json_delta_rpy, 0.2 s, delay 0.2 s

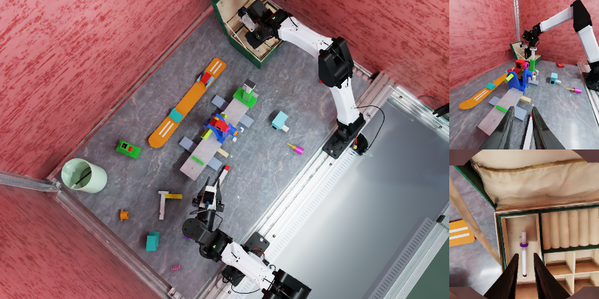R 515 -357 76, 37 -5 -93, -13 -99 1, 21. L 256 179 189, 48 -87 -14, -88 -48 -1, 25. Camera 149 255 1323, 13 -16 -98, -77 -64 0

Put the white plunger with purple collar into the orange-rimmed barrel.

{"right": {"position": {"x": 0.0, "y": 0.2, "z": -0.9}}, "left": {"grip": 0.28}}
